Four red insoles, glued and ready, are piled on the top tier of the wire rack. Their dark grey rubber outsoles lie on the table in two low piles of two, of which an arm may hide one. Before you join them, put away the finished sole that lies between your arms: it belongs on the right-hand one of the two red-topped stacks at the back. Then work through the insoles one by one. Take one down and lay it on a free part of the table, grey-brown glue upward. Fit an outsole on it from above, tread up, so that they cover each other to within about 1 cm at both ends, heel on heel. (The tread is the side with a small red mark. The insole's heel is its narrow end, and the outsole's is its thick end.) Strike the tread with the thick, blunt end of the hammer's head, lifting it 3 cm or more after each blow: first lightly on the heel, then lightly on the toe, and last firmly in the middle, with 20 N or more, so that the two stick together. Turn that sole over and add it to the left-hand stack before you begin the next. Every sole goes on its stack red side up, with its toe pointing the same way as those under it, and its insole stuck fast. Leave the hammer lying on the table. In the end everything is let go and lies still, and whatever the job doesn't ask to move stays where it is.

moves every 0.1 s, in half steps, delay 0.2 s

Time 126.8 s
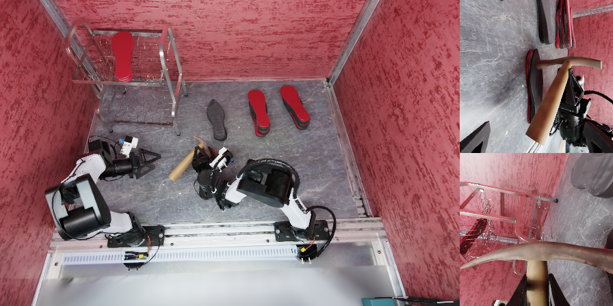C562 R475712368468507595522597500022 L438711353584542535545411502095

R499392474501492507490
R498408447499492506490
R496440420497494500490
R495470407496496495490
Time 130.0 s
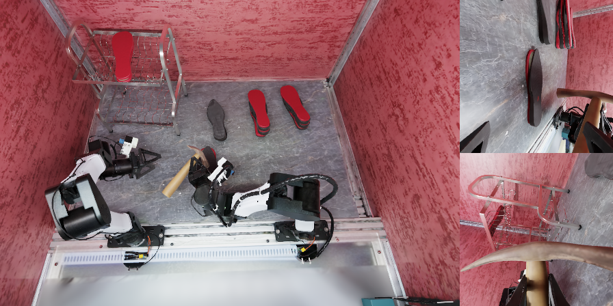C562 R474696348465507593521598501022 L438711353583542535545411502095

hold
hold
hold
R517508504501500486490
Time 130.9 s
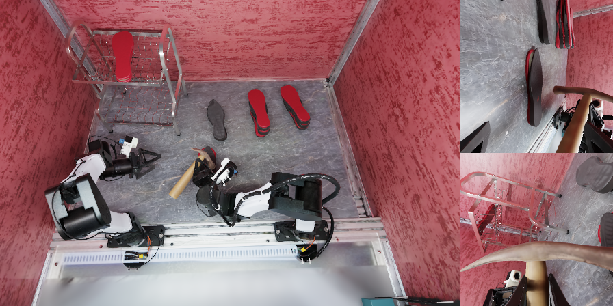C562 R480701349467513593535594500022 L438711353583542535545411502095

R643546524479498403490 L509500498492504506500
R644554520472494401490 L519502497485508513500
R646558516464490405490 L536504493473516530500
R646560513460488408490 L552508488462522542500
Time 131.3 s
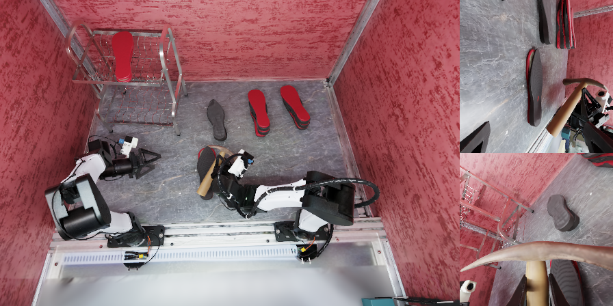C562 R501705355477530593568573493022 L438711353583544534545411503095

R648560512454484414490 L560512484459520557500
R645560509449482420490 L557514484458516569500
R644558507444480430490 L554516484466510575500
R637552505442478439490 L548516489476504577500
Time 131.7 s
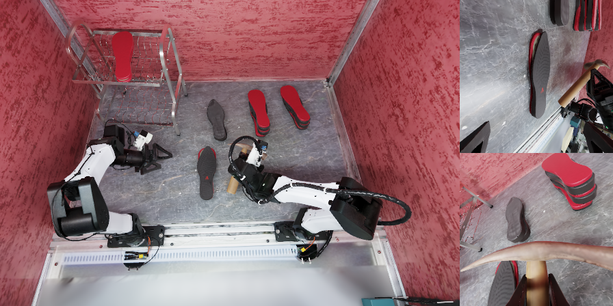C562 R523711361491552585589542484022 L448711352576563514563423507095

R630538512443478454490 L543520492486498577500
R618522519446480467490 L540520495495494578500
R597510531461482481490 L543516501510490575500
R579510538470484486490 L543510508524488569500
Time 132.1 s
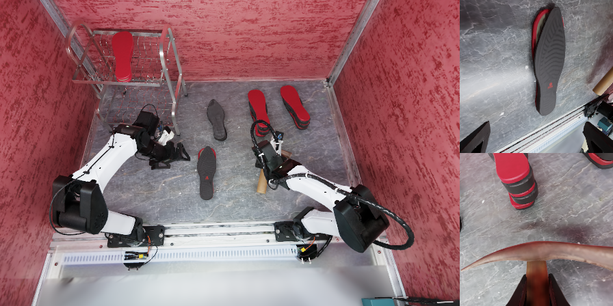C562 R548720365507575566596512476022 L461710350551586500586449504095

R550528526478484492490 L546506511536486561500
R528538515485486494490 L545502517543484555500
R508544506490488498490 L544500518550484544500
R500546500495490497490 L545496522555484535500
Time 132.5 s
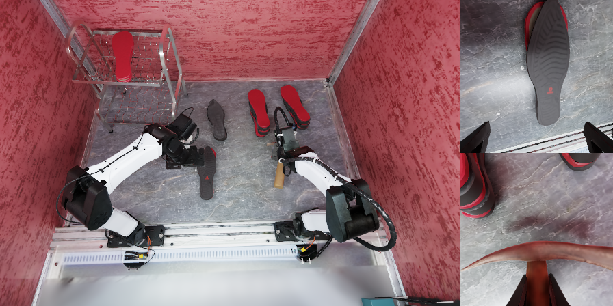C562 R563725370511584553597503476022 L472711348522597507597478497095

R499542496496494498490 L537494526553486523500
R502534493 L534490529550488516500
R503522495496498498490 L524488529542488509500
R504518492495498497490 L516490526535490507500
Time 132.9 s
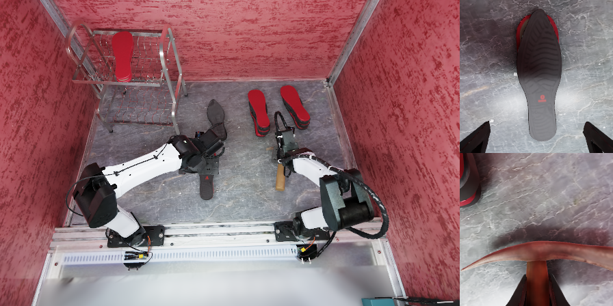C562 R563733369509586550598501479022 L481712346506596527600496495095

R504512492495498497490 L508492522525492505500
R505510491495498497490 L503494519518494503500
R505508491495498497490 L500496516513496503500
R505508491495498497490 L500498513513498503500
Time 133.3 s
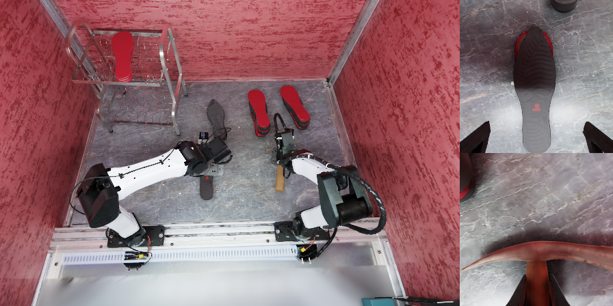C562 R563735369509586550598502480022 L483712348502593538600499497095

R505508491495498497490 L502498512511498504500
R505506491495498497490 L502498512510498502500
R505506491495498497490 L501500507507498502500
R505506491496500495490 L499500506
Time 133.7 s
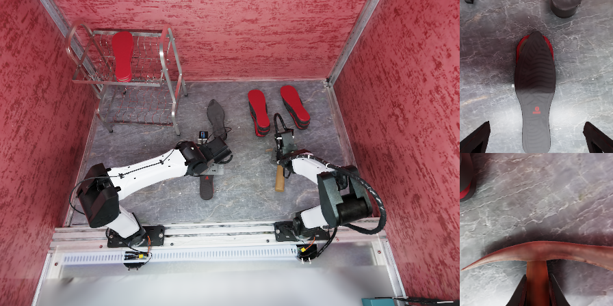C562 R563735369509586550598502480022 L483711349501592540600499498095

R505506491
R505506491
R505504493 L499504498
R505502493 L499504496
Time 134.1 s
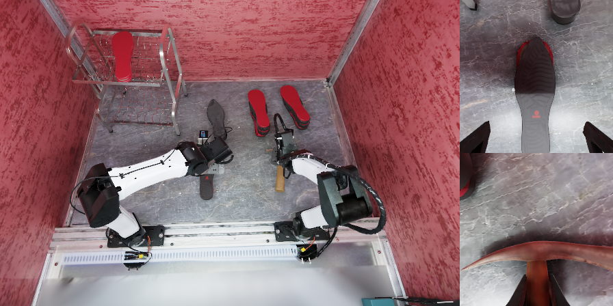C562 R563735369509587549598501481022 L483711350501590543600500499095

R505502496 L497504497
R505502496 L497504497
R505502496 L499504498
R505502496
R505502496
R505502496
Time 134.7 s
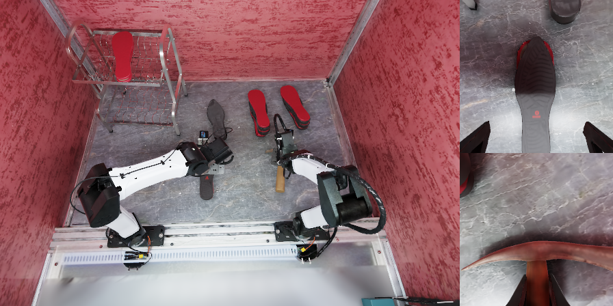C562 R563735369509587549598501481022 L483711350500590543600500499095

R505502496
R506502498
R507502496
R506494495497502497540 L501504492
R503486495496500498540 L502510483
R496462495497500503540 L502520465502500499500
R483434498499496511535 L503528451
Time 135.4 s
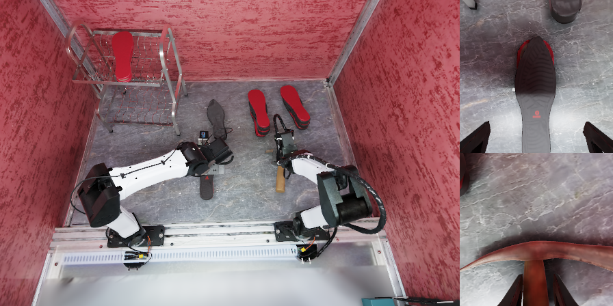C562 R565736368513587548598497479047 L483712349500591542600500499095

R458398515511502535528 L502530441503498495500
R437378519518508556512 L506522438505496491500
R416392518521512581500 L506514445508494488500
R399410514522514599500 L508512454510494487500
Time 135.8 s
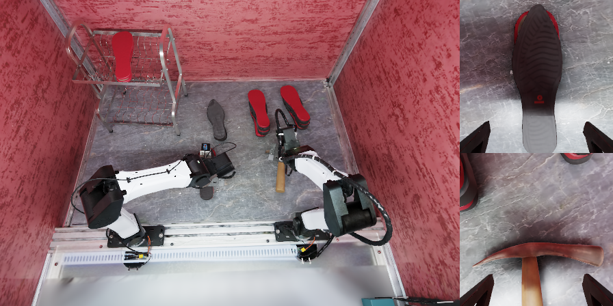C562 R565725370513585552597499477094 L483720340497592539600504496095

R388424513517510611500 L507514471509494489500
R378420519518506618500 L504516483509494489500
R373414520516498622500 L506516498508496491500
R369406518515490623500 L505520506506496492500
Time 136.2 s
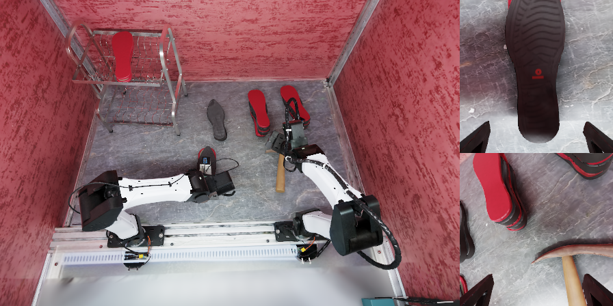C562 R556710373489577563587538469094 L483726331499591540600503496095

R368392519510482624500 L507518512506498492500
R366382518510474624500 L506522513506498495500
R371382514504464617500 L503524513
R376390507499456608500 L503524513
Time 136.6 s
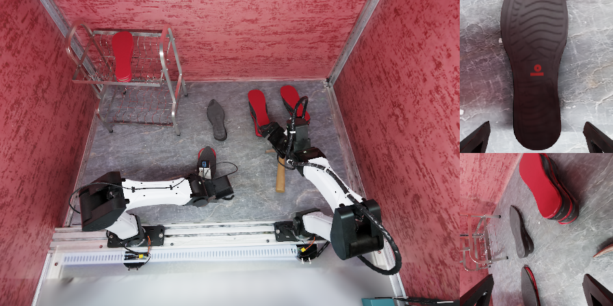C562 R542701377457558569555577469094 L483730330501591542600500497095

R389400501498452591500 L500520513
R400402495499452577500 L497516513503498500500
R420410489502456558500 L496508511
R433418486505460543500 L496502511
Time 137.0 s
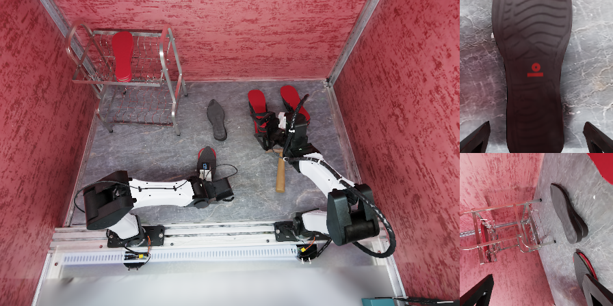C562 R528692382431535564518593469094 L483734330501591542600500497095

R451428481509466532500 L496500508
R461442478510470521500 L495498509
R469456476510474515500 L495498509
R471462478509474511500 L494498508
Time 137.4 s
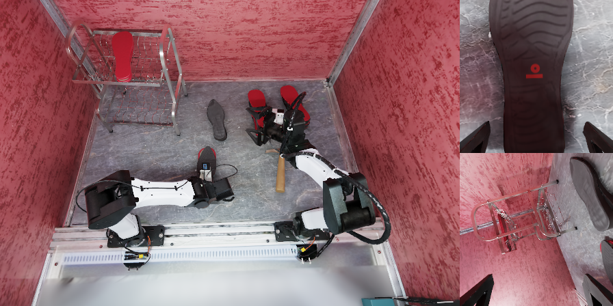C562 R522686384422523558503595468094 L484735331502591542600499498095

R474464478509476511500 L495498507
R474466478508476509500 L497498505
R478472480506478508500
R482480481505482506500
